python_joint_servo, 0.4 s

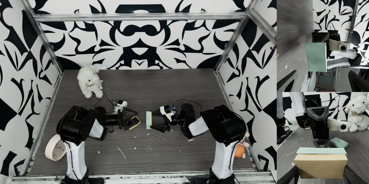R joints 20 116 37 67 -68 -6, 298 -31 96, 3 100 -9, 100 -4 -8, 75. L joints -14 117 33 87 70 -93, 302 59 112, 8 -100 -1, 1 -1 100, 90. Camera -104 56 876, 60 -1 -80, -1 -100 1
right.servo_j([0.349, 2.021, 0.637, 1.173, -1.180, -0.105])
right.gripper.move(0.075)
left.servo_j([-0.249, 2.044, 0.582, 1.524, 1.219, -1.631])
left.gripper.move(0.090)

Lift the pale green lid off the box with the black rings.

right.servo_j([0.369, 2.093, 0.630, 1.476, -1.191, 0.040])
right.gripper.move(0.073)
left.servo_j([-0.261, 2.064, 0.600, 1.553, 1.289, -1.662])
left.gripper.move(0.091)
